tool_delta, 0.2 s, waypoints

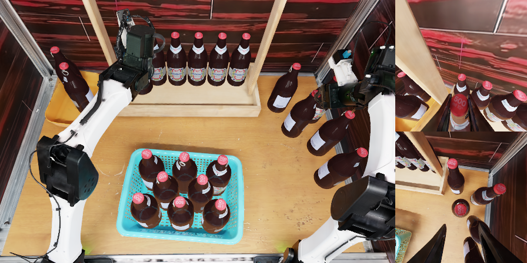R 397 602 456, -10 82 56, 98 0 18, 57. L -188 562 620, -36 27 89, 93 -1 38, 29. Camera 867, 3 88 48, 100 -3 0

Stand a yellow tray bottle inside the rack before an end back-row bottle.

R500500500500501500499 L506482495515503496471
